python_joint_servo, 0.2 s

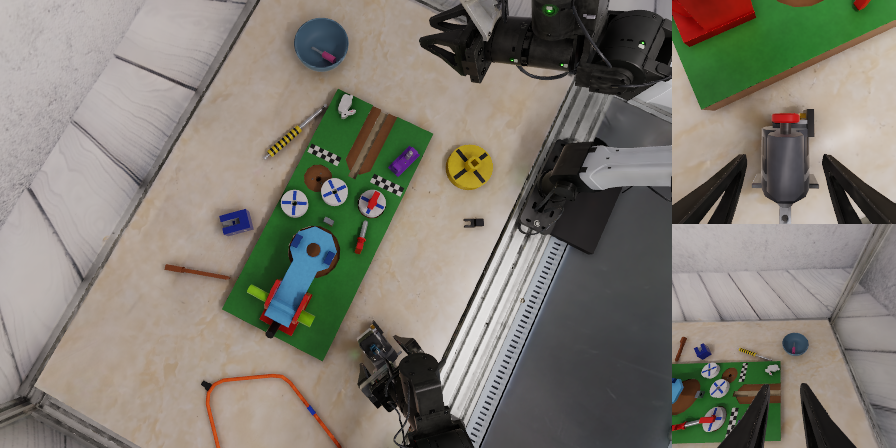R joints 0 62 62 -29 0 1, 352 -307 299, 88 0 -48, -1 -100 -2, 33. L joints -49 57 23 -30 -12 -22, 172 162 47, 45 -20 -87, -42 -91 -1, 76. Camera 318 72 845, 6 -12 -99, -89 -46 0
right.servo_j([-0.005, 1.082, 1.074, -0.499, -0.007, 0.016])
right.gripper.move(0.033)
left.servo_j([-0.854, 0.994, 0.406, -0.517, -0.203, -0.377])
left.gripper.move(0.076)

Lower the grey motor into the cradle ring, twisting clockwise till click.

right.gripper.move(0.032)
left.servo_j([-0.842, 1.031, 0.388, -0.440, -0.195, -0.357])
